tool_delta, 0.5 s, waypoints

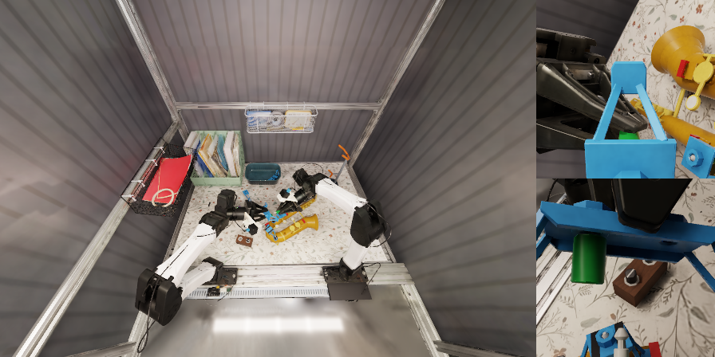R 52 682 359, -79 46 -40, -41 9 91, 12. L -24 654 332, 93 32 18, -21 87 -45, 31. Camera 897, -1 77 63, 100 1 0

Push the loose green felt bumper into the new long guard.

R513517514498502502488 L500500500500501500469
